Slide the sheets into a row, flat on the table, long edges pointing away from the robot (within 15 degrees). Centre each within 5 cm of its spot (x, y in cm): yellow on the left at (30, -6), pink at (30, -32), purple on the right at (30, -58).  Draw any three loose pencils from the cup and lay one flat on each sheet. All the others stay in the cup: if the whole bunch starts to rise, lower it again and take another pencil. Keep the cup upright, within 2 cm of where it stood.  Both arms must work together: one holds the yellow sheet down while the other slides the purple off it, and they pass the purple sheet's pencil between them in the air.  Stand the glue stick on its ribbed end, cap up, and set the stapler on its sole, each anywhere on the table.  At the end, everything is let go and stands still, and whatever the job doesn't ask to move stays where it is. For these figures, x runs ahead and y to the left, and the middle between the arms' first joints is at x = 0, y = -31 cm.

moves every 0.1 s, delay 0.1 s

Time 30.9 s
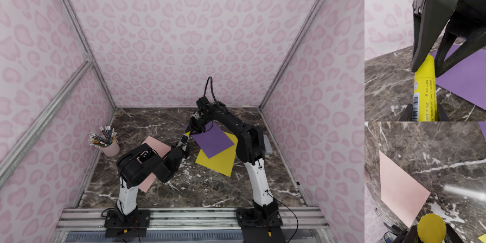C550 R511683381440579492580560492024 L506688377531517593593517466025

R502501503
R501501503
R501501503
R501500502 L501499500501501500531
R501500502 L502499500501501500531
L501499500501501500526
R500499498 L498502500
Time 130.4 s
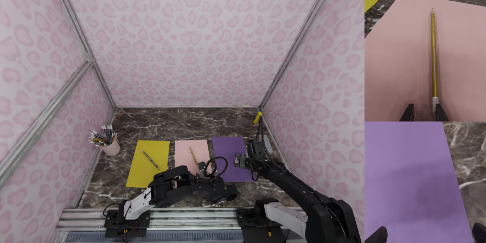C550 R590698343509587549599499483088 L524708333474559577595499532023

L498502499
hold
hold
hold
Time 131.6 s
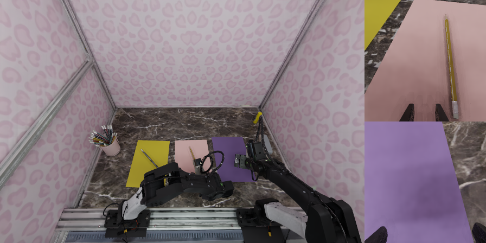C550 R590698343509587549599499483088 L514700333470564571594509532023

L432459520496500496500
L436463518497501496500
L437465518498502496500
L437466518498503496500
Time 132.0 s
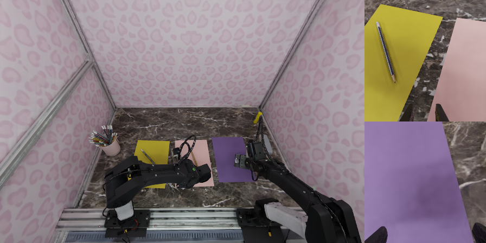C550 R590698343509587549599499483088 L487690337467569564593513535023

L437466517499504496500
L439466517500505495500
L441467516501507496500
L443468517503507496500
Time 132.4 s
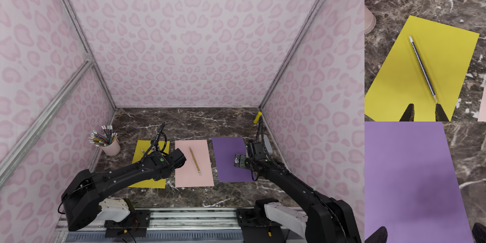C550 R590698343509587549599499483088 L463682340466573559592513537023

L444468517504508496500
L446467518507508497500
L447466519509509498500
L446465521511508500500
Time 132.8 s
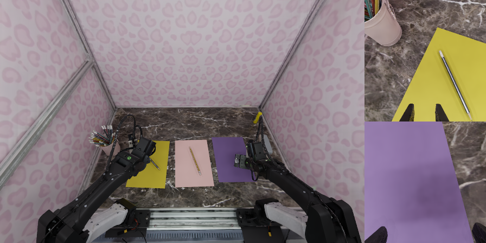C550 R590698343509587549599499483088 L440675342468576557591510539023

L443463523513506502500
L438461525516502505500
L435458526518500508500
L445466526517499509500
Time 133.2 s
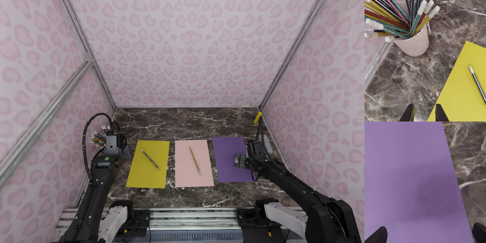C550 R590698343509587549599499483088 L418671342464576555589509545023

L456476525515500509500
L475477524513502508500
L486476520513503507500
L492473517513502506500
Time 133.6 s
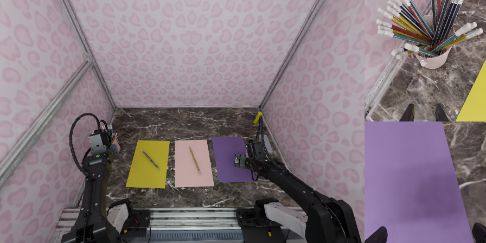C550 R590698343509587549599499483088 L406672345461574554587511548023

L493471514514501506500
L492472513514500506500
L492472513514500506500
L493475511512500505500
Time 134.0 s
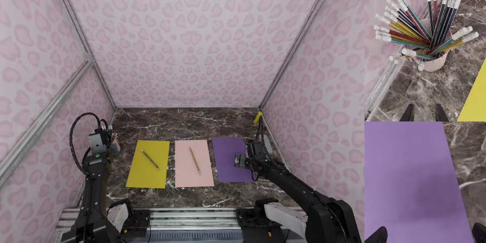C550 R590698343509587549599499483088 L406671346461572557588511547023

L495481509509500504500
L496488507506500502500
L498493505504500501500
L499496503
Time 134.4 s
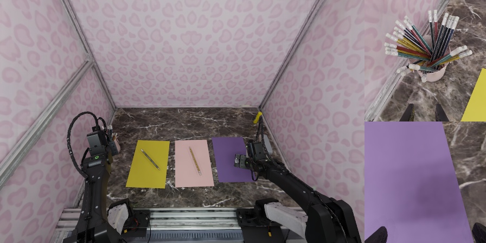C550 R590698343509587549599499483088 L404666349459566562587510548023

L500498501
hold
hold
hold
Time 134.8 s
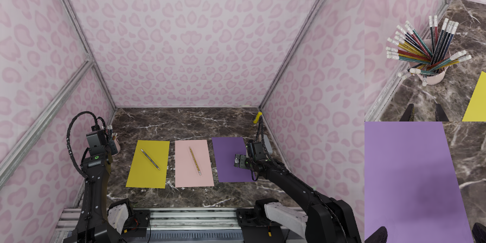C550 R590698343509587549599499483088 L404665349458565564587509548023

L496506505500500501500
L492511510
L491514512501500501500
L491515512
L493513512
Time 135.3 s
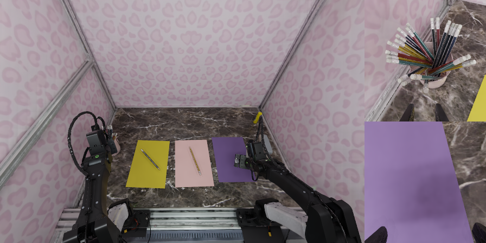C550 R590698343509587549599499483088 L402668351457564564587510548023

L493507512
L495507509501501501500
L496509506
L497510505
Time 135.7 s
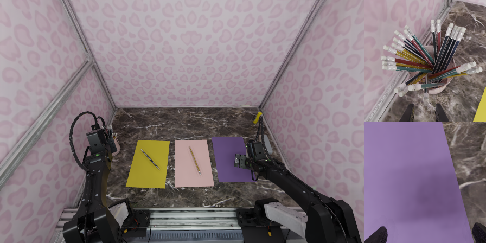C550 R590698343509587549599499483088 L400669354457563565587510548023

L496512506
L496513506
L497511504
L499508502
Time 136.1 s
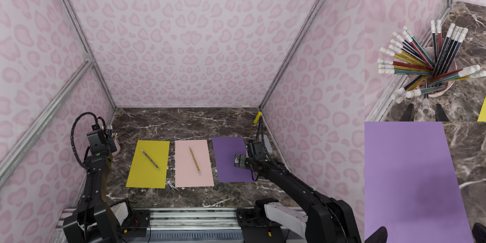C550 R590698343509587549599499483088 L399671356457563565587510548023

L499506501
L500506500
L500507500
L500507499
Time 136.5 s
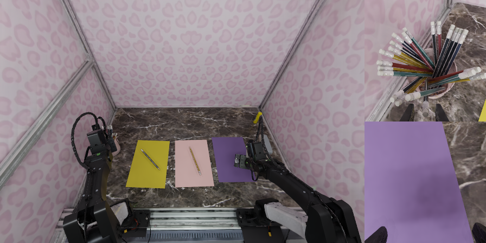C550 R590698343509587549599499483088 L399671356457562566587510548023

L500506499
L500504500
L500502500
hold
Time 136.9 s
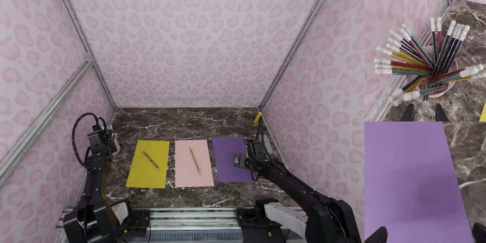C550 R590698343509587549599499483088 L399673356457563565587510548023

hold
hold
hold
L500500500499500500477
L500500500499500500476
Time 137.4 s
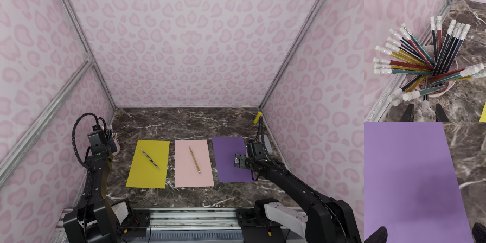C550 R590698343509587549599499483088 L399673356457563565587510548016

L500500500499500500491
L500500500499500499495
L500500500500500499495
L500500500500500500495
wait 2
L502493497
L505487494
L507481491
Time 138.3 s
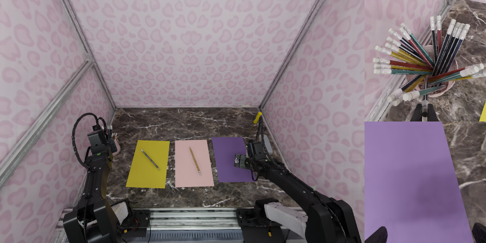C550 R590698343509587549599499483088 L399673356457564564587510548006

L509475489
L508480491
L506487494
L504493497
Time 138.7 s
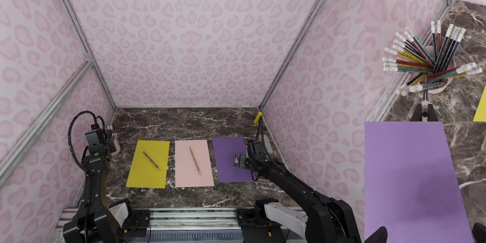C550 R590698343509587549599499483088 L400668354458564564587510547006

L503494499
L503493499
L502494499
L500495499
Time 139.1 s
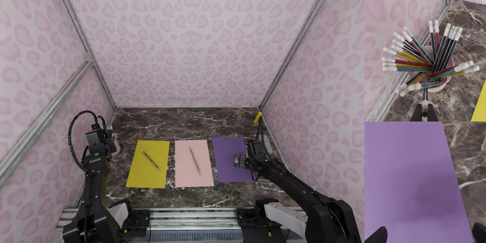C550 R590698343509587549599499483088 L401668353458564564588510547006

L500496500
L499497501
L499498501
L499498501
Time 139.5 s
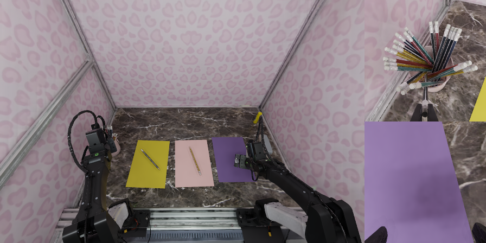C550 R590698343509587549599499483088 L401667353458564564587510547006

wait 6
R497495501498501503500 L503494494498500499495
R493490502496503507500 L506490486496499498495
R483484503494506512500 L509483483496499498495
R475481503492509515500 L510482481497499499495
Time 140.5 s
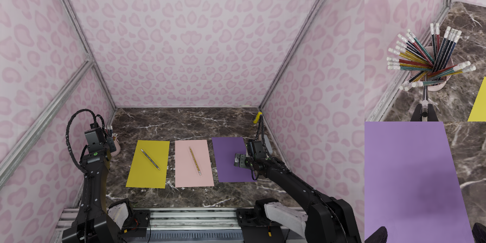C550 R589697344507588548598501482088 L402664352457564564587510548006

R467482500489511516492 L511483481496499499495
R461484498487512516492 L510484481496499498495
R459485498487511515490 L510484481495499498495
R460484500488511513494 L510485481495499498495
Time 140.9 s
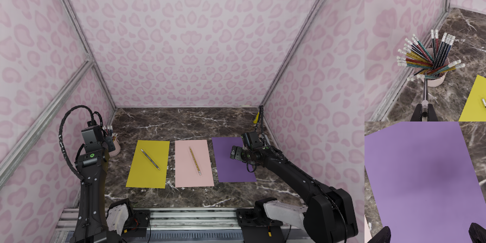C550 R579689347499591541596513474080 L404654348457563564587510548006

R460484500489510512491 L511486480494499498495
R460483501490510511494 L512486478494499498495
R460484501490509510491 L512483476494499498495
R460484501489509510494 L513480475495499498495
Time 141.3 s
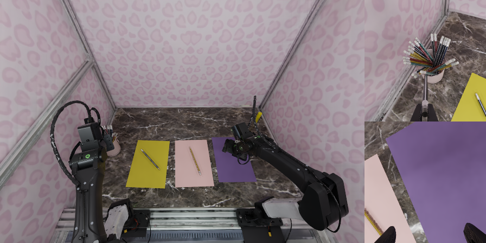C550 R566683351491593535592521466069 L408645344457563565587510548006

R460484501489509509492 L513473480500497497495
R460484501489509509494 L513468485504496495495
R460485500489509509491 L513478486511491492495
R461486499488508508494 L511488484517487488495
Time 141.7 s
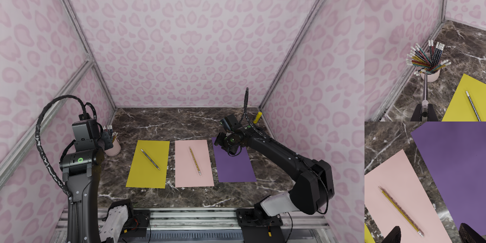C550 R552676354484594530587527459058 L412632339457559568587506550006

R461487499488508508492 L526509491518489484495
R461487498487508508495 L538519501520493482495
R460487497487508507494 L553524515520498479495
R460488497487508507500 L555528524518498477495
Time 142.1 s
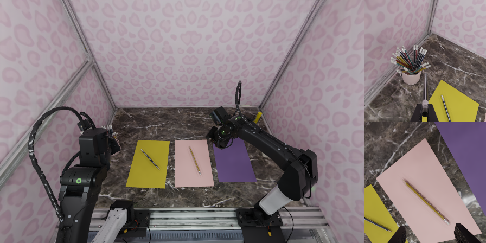C550 R538670357478594525582532452048 L425630337465549580586483549006

R461490496486508507500 L560527525518499475495
R462491495485509507500 L565526525518501474495
R462493496485509507500 L569529524515503472495
R461494496485508507500 L572530523513505471495
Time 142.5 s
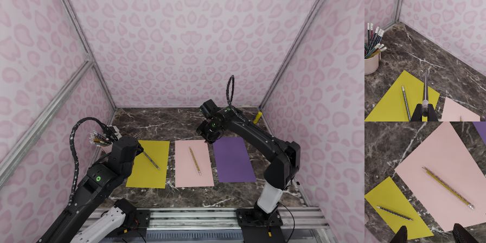C550 R525665360471594519575535444046 L448640343485543589583456535006

R462497496485507507500 L573533521508507471495
R463500497485507507500 L574535517506511471495
R469506496486506507500 L569535513503512474495
R473510496486506506500 L565536509500515476495
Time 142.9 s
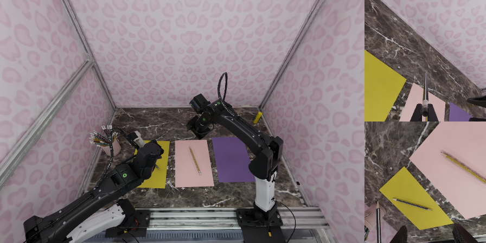C550 R510662364463592512567536435046 L474653349507538592571433522006

R483514494487505504500 L554533506497513483495
R487515494489504502500 L543531505496512488495
R493513492491502501500 L528523502496508493495
R496509493493501500500 L515514499498505495495
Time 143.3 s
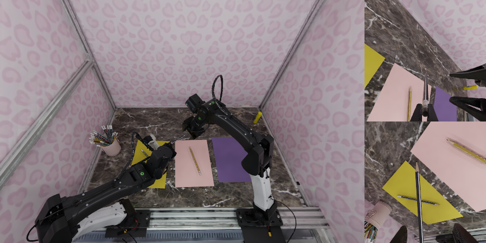C550 R507664364460591507563533430046 L487662352521539590564426518006

R497506494495500500500 L507510498499504498495
R497506494496500500500 L504511497498503500495
R498506494496500500500 L502514497498503502495
R498506495496500500500 L501515497497502502495
